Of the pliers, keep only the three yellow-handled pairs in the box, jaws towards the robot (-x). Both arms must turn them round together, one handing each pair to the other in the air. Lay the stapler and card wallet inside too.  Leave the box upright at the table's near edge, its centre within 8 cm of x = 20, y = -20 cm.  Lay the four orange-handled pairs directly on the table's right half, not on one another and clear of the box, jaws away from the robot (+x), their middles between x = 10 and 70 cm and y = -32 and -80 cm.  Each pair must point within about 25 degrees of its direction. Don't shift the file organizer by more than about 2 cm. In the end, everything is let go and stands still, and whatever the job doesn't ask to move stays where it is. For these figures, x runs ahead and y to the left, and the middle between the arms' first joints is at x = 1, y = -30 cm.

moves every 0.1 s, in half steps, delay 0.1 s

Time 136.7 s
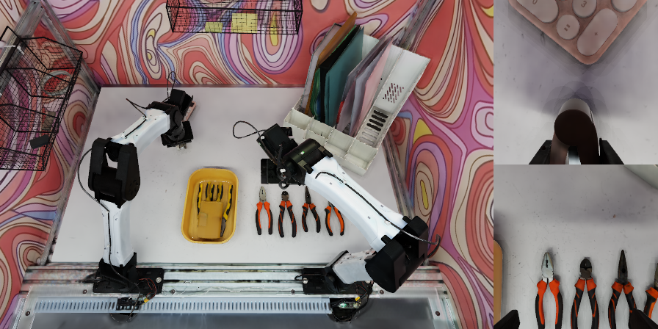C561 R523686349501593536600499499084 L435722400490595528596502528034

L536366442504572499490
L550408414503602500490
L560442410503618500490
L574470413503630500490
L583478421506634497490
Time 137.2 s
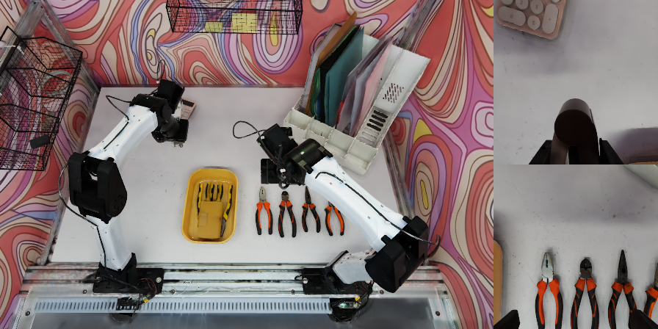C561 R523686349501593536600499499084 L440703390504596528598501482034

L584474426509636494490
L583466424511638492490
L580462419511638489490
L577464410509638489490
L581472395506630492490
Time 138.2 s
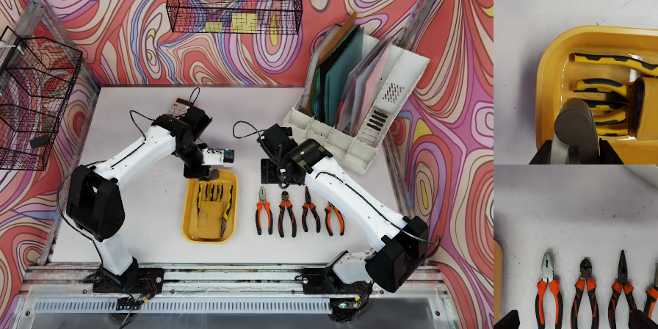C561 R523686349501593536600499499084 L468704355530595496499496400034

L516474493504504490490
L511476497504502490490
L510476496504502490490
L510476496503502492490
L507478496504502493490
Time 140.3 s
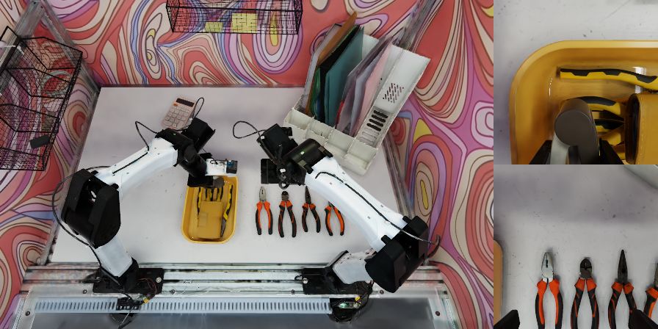C561 R523686349501593536600499499084 L471711353535594499495501400034

L500542500496500504490
L499542501496500504490
L497538500494500506490
L497532500494500506490
L496528499494500506490
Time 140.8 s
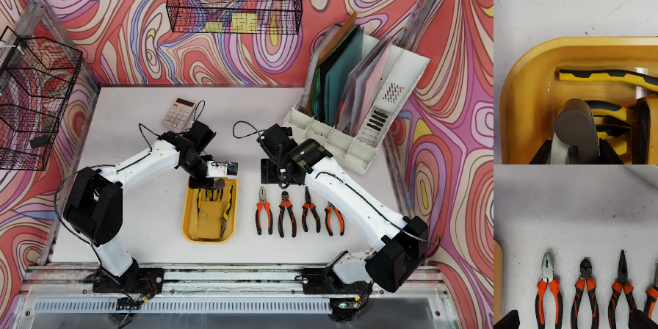C561 R523686349501593536600499499084 L471714353535594499495501400034

L496526499496500504490
L496524499496500504490
L496526499496500504490
L497522497496500504490
L497516497
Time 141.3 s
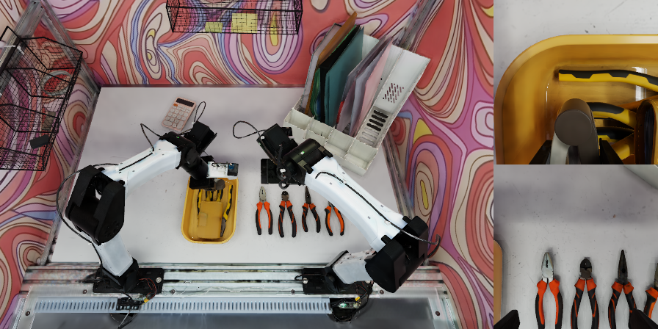C561 R523686349501593536600499499084 L471716354534594498495500400034

L496508496
L494504497
L494504497
L496502496
L497502497
L497502497
hold
L497502500499500501514
L497502500499500501514
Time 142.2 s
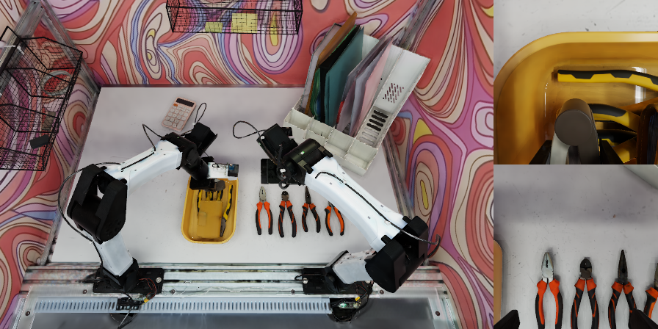C561 R523686349501593536600499499084 L471717354534594498494500400034

L499502499499500501513
hold
L501496504
L501496504
L501470504
L501446504
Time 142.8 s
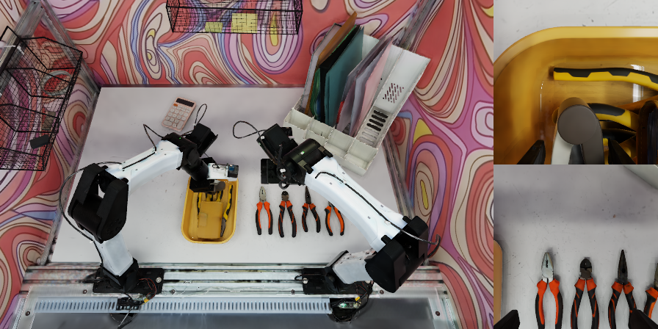C561 R523686349501593536600499499084 L470718353533594496494498400047

L486408503504492499500
L466378500504484499500
L432370488503472497500
L403370484503460497500
L403398478501458499500
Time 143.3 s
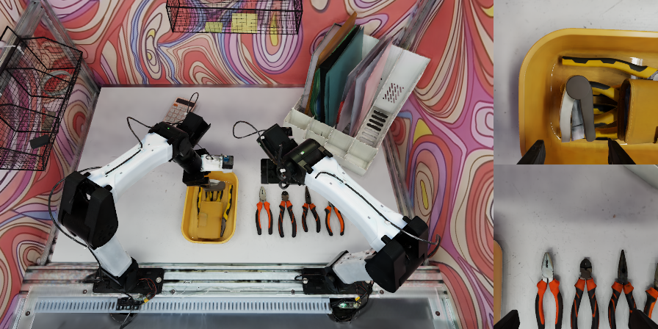C561 R523686349501593536600499499084 L465703353533594499501499400047

L418422477497464500500
L453456481497478500500
L477476489497486500500
L494482497501492499500
L497480500503494497500
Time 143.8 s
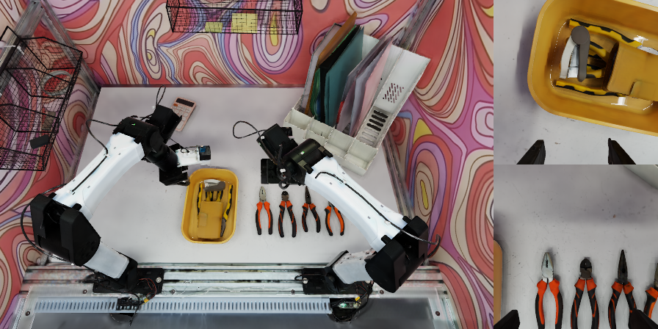C561 R523686349501593536600499499084 L453693350532595502517497402047

L497480503506494497500
L499480504506496497500
L500480506506496497500
L500482506506498497500
L500488506
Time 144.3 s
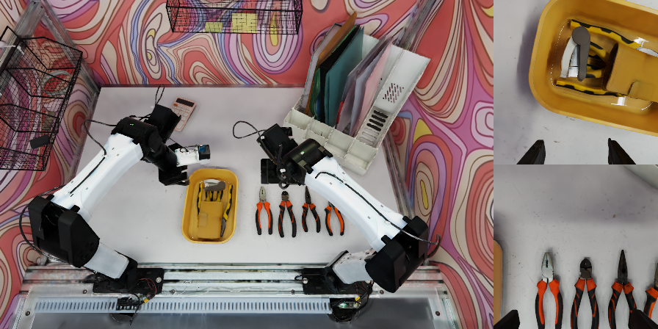C561 R523686349501593536600499499084 L453691350532595504519497402047

L499496501
hold
hold
hold
hold
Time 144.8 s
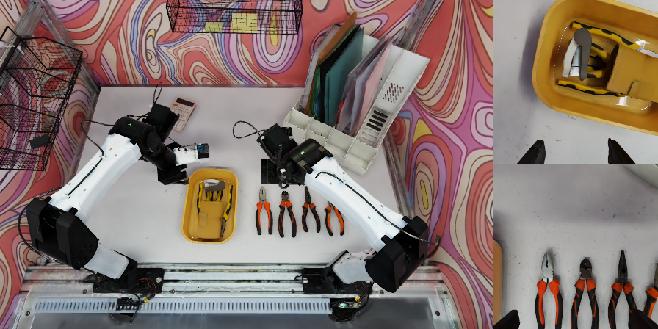C561 R523686349501593536600499499084 L452690350533594505520498402047

hold
hold
hold
hold
hold
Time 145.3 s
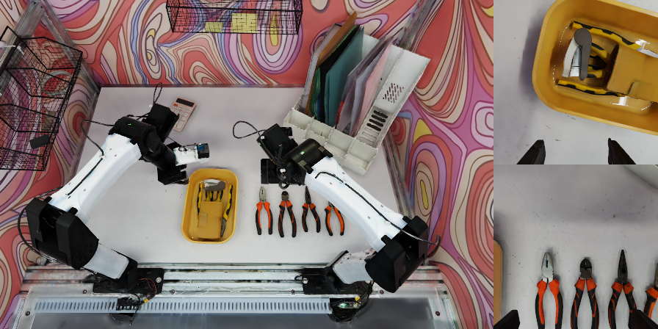C561 R523686349501593536600499499084 L452690350533594505520498402047

hold
hold
hold
hold
hold
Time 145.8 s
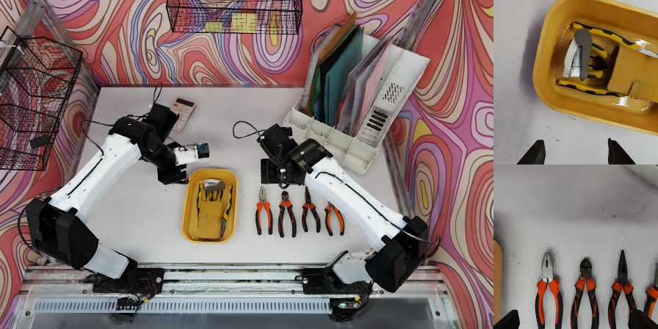C561 R523686349501593536600499499084 L453690350533594505520498402047

done
